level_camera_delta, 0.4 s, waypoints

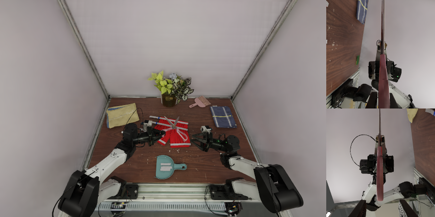R 172 681 332, -97 -3 26, -8 98 -19, 37. L 1 668 356, 95 14 29, 9 -98 18, 9. Camera 895, 0 78 63, 100 0 0

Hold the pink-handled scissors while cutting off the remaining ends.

R474499506500499500501 L500500499500501500491
